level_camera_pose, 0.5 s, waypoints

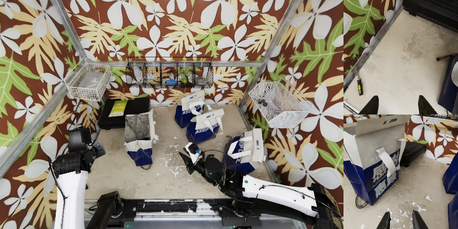R 53 611 296, -66 23 72, 74 -2 68, 27. L -367 587 296, -34 78 52, 85 2 52, 47. Camera 839, 0 75 66, 100 1 0
R513653324434523572574498568027 L408647324466578552585502552047

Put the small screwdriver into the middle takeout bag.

R513653324434523572573499568027 L391665313455571554577500564046
